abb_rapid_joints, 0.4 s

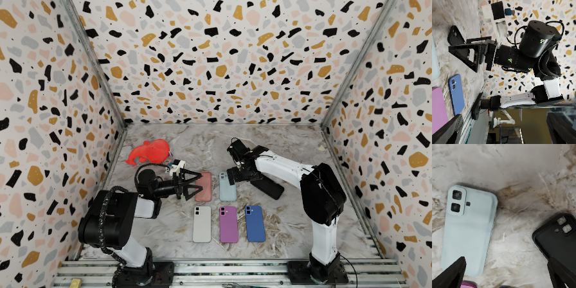R joints 37 114 86 -49 8 24, 353 -64 71, 26 3 -96, 21 -98 3, 94. L joints -5 92 21 70 74 -89, 271 118 179, 19 -98 0, 1 1 100, 93. Camera -136 61 893, 64 -1 -77, -1 -100 1
T_ROB_R: MoveAbsJ [37.4,114.3,85.8,-48.6,7.8,24.1], vmax, fine, tool0;
T_ROB_R: g_MoveTo 93.5;
T_ROB_L: MoveAbsJ [-5.2,91.6,21.3,69.5,73.8,-89.3], vmax, fine, tool0;
T_ROB_L: g_MoveTo 92.9;

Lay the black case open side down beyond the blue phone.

T_ROB_R: MoveAbsJ [28.6,113.1,86.4,-53.4,0.5,-1.1], vmax, fine, tool0;
T_ROB_R: g_MoveTo 94.0;
T_ROB_L: g_MoveTo 94.0;
